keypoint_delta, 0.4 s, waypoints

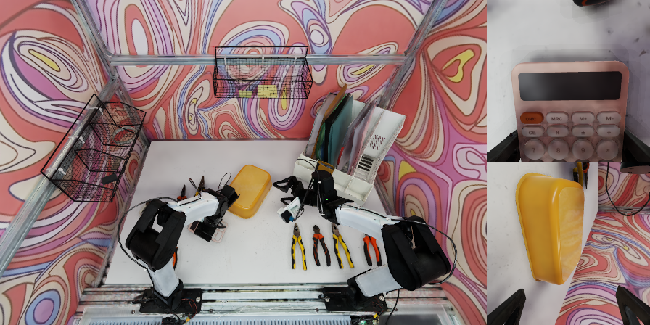R 135 757 463, -77 45 46, -38 -89 23, 89. L -155 871 376, -32 94 13, 37 0 93, 85. Camera 885, -1 78 63, 100 1 0

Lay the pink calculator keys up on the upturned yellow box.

R501500501501504497498496499 L499406492523500498494500527
